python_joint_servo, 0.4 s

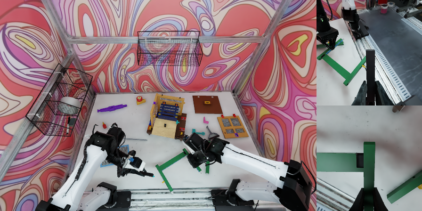R joints 51 73 48 -52 2 19, 163 -117 102, 19 17 -97, 51 -86 -5, 14. L joints -18 60 54 -92 58 102, 67 129 236, -32 -79 -52, -92 40 -4, 12. Camera -119 63 905, 63 -1 -77, -2 -100 -1
right.servo_j([0.883, 1.266, 0.844, -0.910, 0.036, 0.338])
right.gripper.move(0.014)
left.servo_j([-0.321, 1.053, 0.950, -1.611, 1.012, 1.781])
left.gripper.move(0.012)

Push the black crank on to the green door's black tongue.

right.servo_j([0.914, 1.303, 0.759, -0.863, 0.155, 0.754])
right.gripper.move(0.000)
left.servo_j([-0.324, 1.053, 0.953, -1.672, 1.009, 1.774])
left.gripper.move(0.000)
